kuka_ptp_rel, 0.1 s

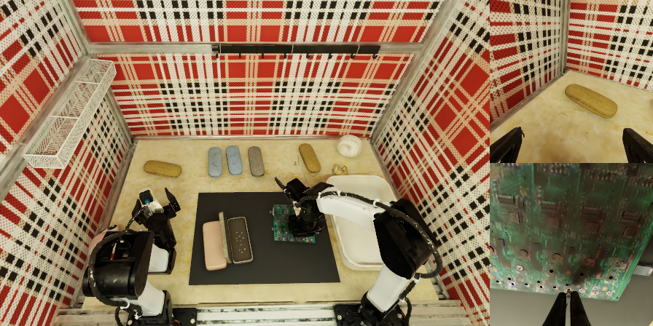R joints 33 101 65 -54 0 29, 251 -137 37, -2 0 -100, 7 -100 0, 3. L joints -1 89 10 76 -26 -5, 349 369 137, 91 40 -7, 41 -91 8, 92. Camera -128 80 895, 64 -3 -77, -2 -100 1

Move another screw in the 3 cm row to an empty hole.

R: PTP_REL {A1 0.03, A2 0.04, A3 0.06, A4 -0.04, A5 0.00, A6 0.03}
R: GRIP(0.0)
